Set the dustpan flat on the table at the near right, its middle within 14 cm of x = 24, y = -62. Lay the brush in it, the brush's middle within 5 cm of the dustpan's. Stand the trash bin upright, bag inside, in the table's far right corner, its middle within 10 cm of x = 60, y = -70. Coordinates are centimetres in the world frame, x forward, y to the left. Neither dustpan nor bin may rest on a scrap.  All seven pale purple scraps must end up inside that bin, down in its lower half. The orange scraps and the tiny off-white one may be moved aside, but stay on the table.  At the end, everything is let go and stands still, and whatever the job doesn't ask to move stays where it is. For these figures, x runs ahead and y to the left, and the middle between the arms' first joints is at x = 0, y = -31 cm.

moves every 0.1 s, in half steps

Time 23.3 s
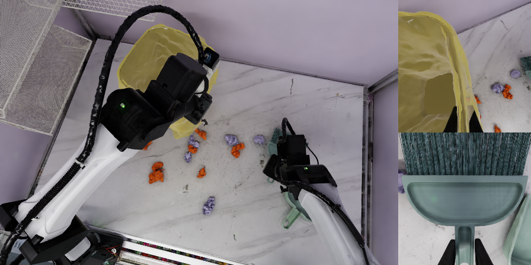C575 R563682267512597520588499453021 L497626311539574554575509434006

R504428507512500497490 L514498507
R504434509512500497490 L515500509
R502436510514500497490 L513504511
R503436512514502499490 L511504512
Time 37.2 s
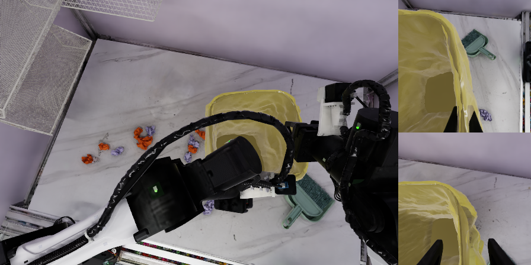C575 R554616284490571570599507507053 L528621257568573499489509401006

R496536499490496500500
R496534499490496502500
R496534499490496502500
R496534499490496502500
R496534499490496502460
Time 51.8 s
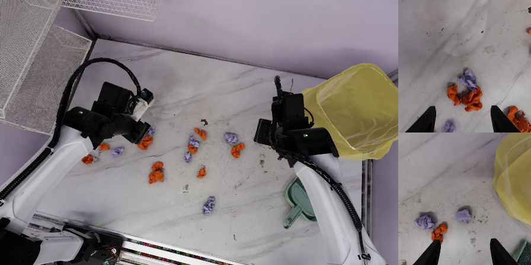C575 R553663293507593537598500481059 L449670304522593529575503434060

R499556486487496505500 L518522498488510501500
R499548486489498505500 L517518496490510500500
R499546488489498505500 L516518496490510500500
R499548486487498505500 L515518494490510500500
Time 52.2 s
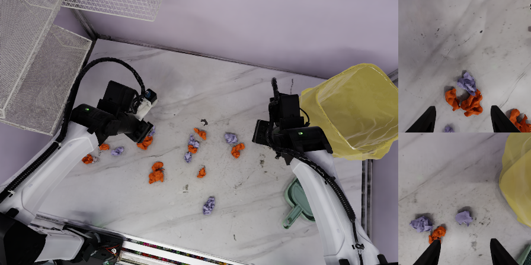C575 R553667294507593535598500482059 L450672305522594527573503432060

R500548484487498505500 L513518495490510500500
R500546482487498505500 L515514494490510500500
R500544482487498505500 L516514496490508500500
R500542482487498505500 L515516494490508500500
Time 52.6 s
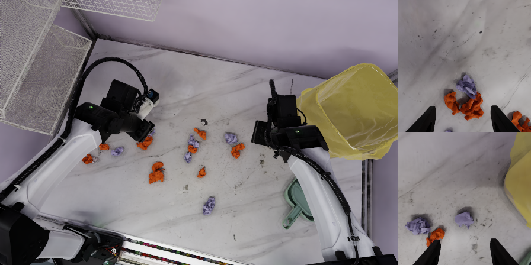C575 R553670294506594533598500482059 L451674306521594526572502431060

R500538482489498505500 L512514491490508500500
R501532481491498504500 L508512490490506500500
R501526481491498504500 L508508490492506500500
R501524481491498504500 L508508490492506500500
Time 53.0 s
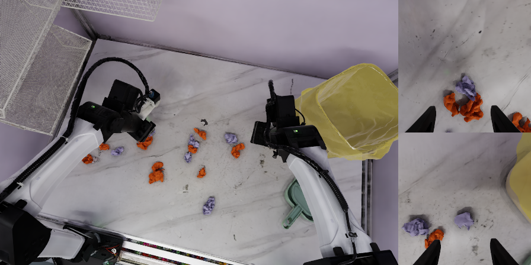C575 R553672294506594532598500482059 L451675306521594525572502431060

R500522482491498504500 L508508490492506500500
R500522482491498504500 L508506490492506500500
R500520484493498504500 L505506488492506500500
R499514488494498501500 L503506489492504500500
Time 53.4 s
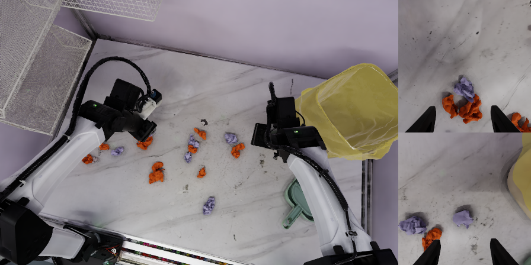C575 R553674292505595530598500482059 L452675306522595523570501429060

R499508494 L500504490494502500500
L499502494
L499500496
hold
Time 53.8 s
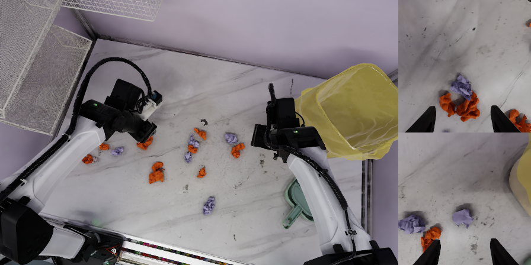C575 R553675292505596529598501483059 L452676305522595521570499428060

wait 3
R498522500 L496522507
R494542501498502500500 L492544510
R493558504498502500505 L493560512
R494560508498502500505 L492570508
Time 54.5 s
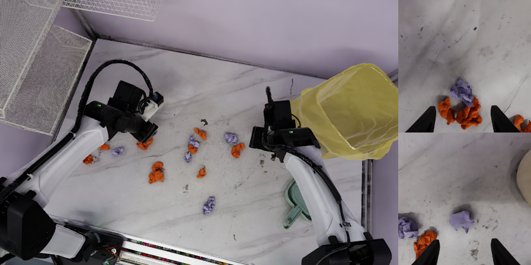C575 R553681291505596526598500483062 L452680305522595520569499428060

R495550514 L494564510
R496540517505502503500 L497554511
R496534517507502502500 L499550511
R496536516507502502500 L500550508
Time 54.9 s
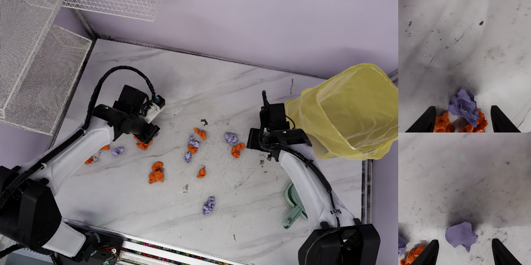C575 R553688292505597526599500483063 L453688307522595520569499428060

R495524512506502500500 L497538505
R496514509 L497526503
R496502509 L496514501
R496498509 L494512500
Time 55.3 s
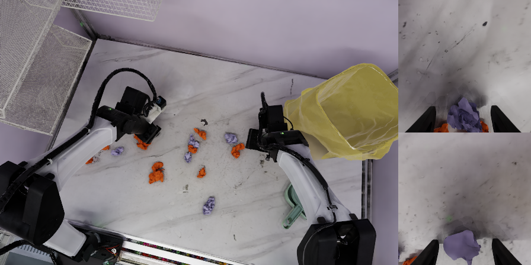C575 R553691293505596527599500483063 L453690307523595521569499428060

R495498505502502501495 L493512496500498502495
R497498505502502501495 L493514496499498502495
R499500504502502501491 L493512496499498502491
R499500502502502501491 L496506499500498502491
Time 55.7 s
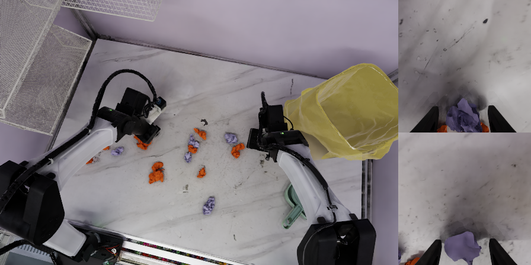C575 R553691293505596528598500482054 L453691307523595521569499428051

R498500500500502502491 L496506499500498502491
R498500499500500500491 L496504499500498502491
R500500500500500500491 L496500501500498500491
R500500500500500500491 L496500501500498500491
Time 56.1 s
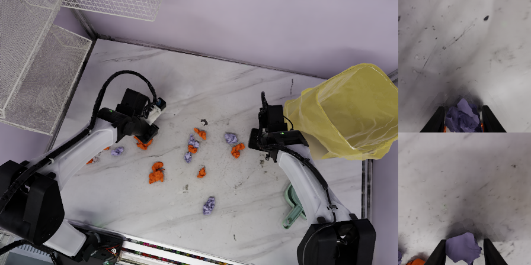C575 R553691293505596528598501482041 L452692307522595521570499428038

R500500500500500500491 L496500501500498500491
R500498500500500500491 L498500500500500500491
R500500500500500500491 L500500500500500500491
R500498500500500500491 L500500500500500500491
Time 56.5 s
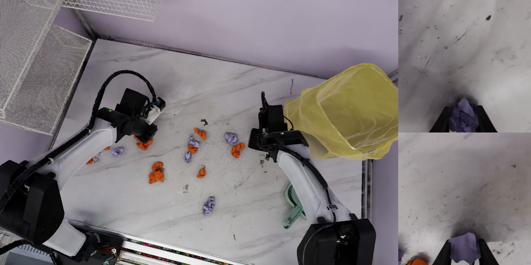C575 R553691293505596528598501482029 L452692307522595521570499428026

R500500500500500500491 L500498500500500500491
R500500500500500500491 L500500500500500500491
R500500500500500500495 L500500500500500500495
R500500500500500500495 L500500500500500500495
